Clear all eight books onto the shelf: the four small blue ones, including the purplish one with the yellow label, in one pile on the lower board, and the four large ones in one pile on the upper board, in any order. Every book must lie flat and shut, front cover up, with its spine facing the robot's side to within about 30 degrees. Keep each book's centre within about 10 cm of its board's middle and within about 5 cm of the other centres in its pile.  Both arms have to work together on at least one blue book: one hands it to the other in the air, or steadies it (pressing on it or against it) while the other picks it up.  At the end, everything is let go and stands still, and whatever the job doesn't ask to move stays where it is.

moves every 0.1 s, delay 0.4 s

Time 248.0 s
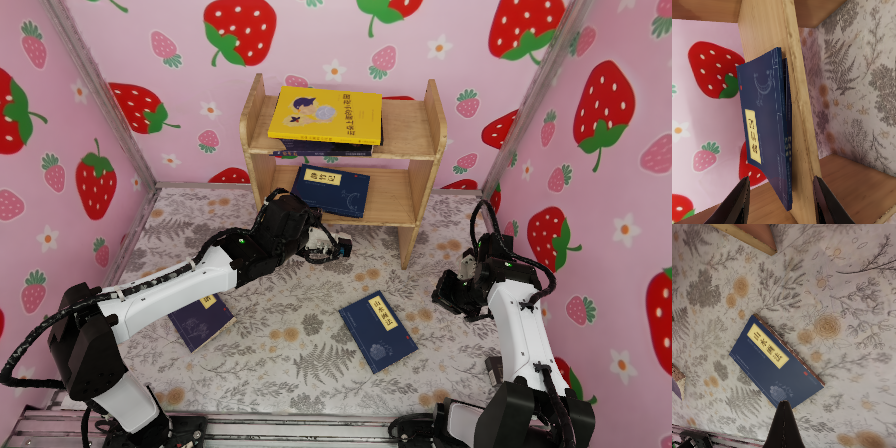C551 R563683345466588533582545465000 L493654379537549579480587456046

R492511503497490506500 L498503484500501500500
R484522507494480512500 L495506469500502500500
R475534511493470522500 L510520459500508500500
R469537512496464530500 L529529459500512499500
R470532511502468532500 L544542462500516499500
R472526509507473531500 L549551462499518499500
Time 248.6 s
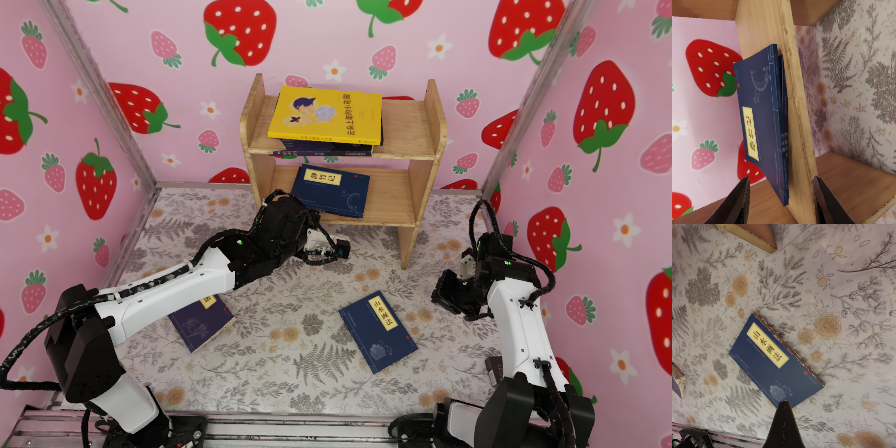C551 R562685345463588529582546466000 L492655376536550579479587455046

R478521505509482525500 L549554460499519499500
R483520504509488519500 L548556458499520499500
R488520503508494513500 L544553453499521499496
R492521501506497509500 L540550450499522498500
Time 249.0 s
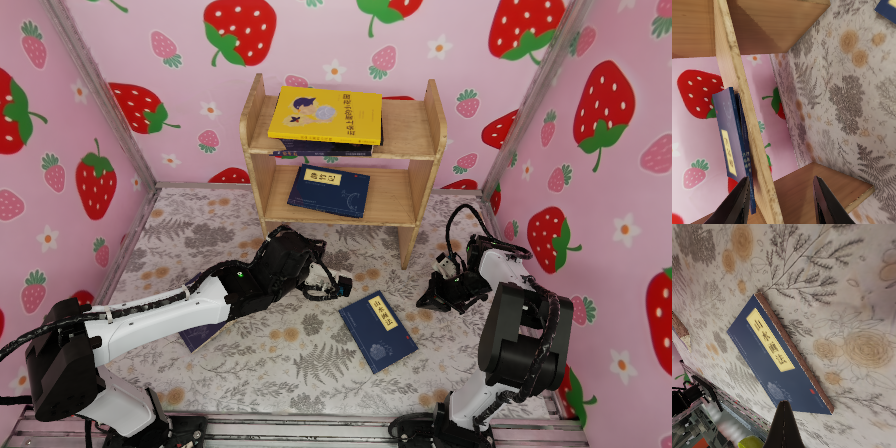C551 R555702349434575503574565485000 L499667359545553572471585456046

R493520498504498507500 L532544455500520497500
R495520497502499505500 L527541460500518497500
R495517497502500505500 L520537473501513497500
R495515496501500505500 L517534481501510497500
